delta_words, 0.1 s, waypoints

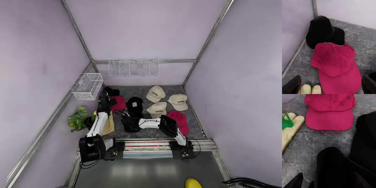R -156 807 353, -49 60 63, 79 1 61, 80. L -318 683 472, -24 56 79, 95 -4 31, 91. Camera 872, 0 77 63, 100 0 0

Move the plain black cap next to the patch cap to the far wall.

R right 8 down 35 near 14 tipnear 3 ccw 1 tipright 5 close 14 L down 1 tipaway 0
